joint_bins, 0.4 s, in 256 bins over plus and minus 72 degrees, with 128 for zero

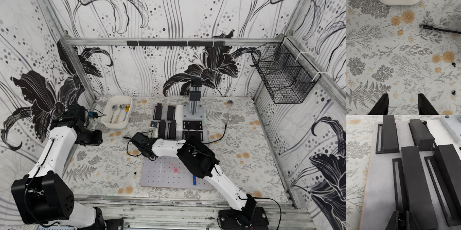R joints 53 142 104 -20 52 52, 438 55 35, 83 -21 -51, -25 -97 0, 9. L joints 6 87 77 -61 5 12, 334 328 176, 34 -4 -94, -12 -99 0, 38. Camera -128 -11 869, 65 -3 -76, -7 -100 -2

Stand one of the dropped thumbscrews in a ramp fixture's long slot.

128 128 128 128 128 128 13 128 128 128 128 128 128 107
